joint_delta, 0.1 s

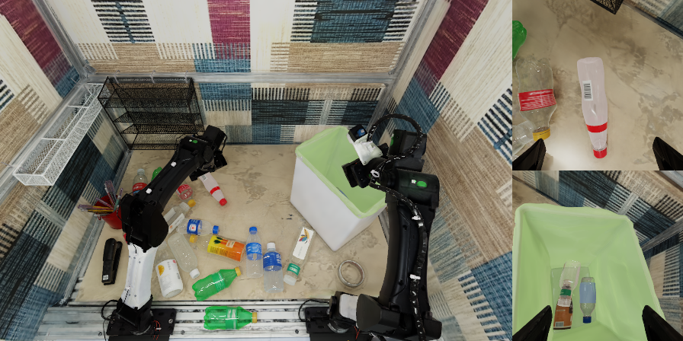R joints -13 75 101 -64 -15 -37, 337 -337 379, 78 8 -62, 36 -87 33, 82. L joints -25 127 127 -69 -19 -52, 484 135 165, 44 15 -89, 48 -87 9, 93. Camera -107 -49 914, 61 -1 -79, -1 -100 0

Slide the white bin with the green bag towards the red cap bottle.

R550442482476662756495 L490612642366515436500
